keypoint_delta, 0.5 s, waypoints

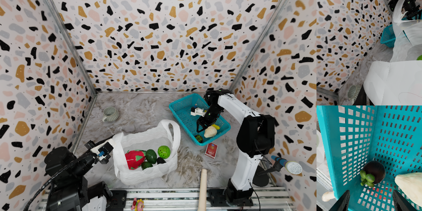R 267 681 388, -26 94 -23, 74 35 58, 65. L -178 492 236, 54 17 83, 62 59 -52, 6. Camera 794, 1 77 64, 100 -1 0

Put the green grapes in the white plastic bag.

R497554497497510521546486436 L500500500496496503504504497
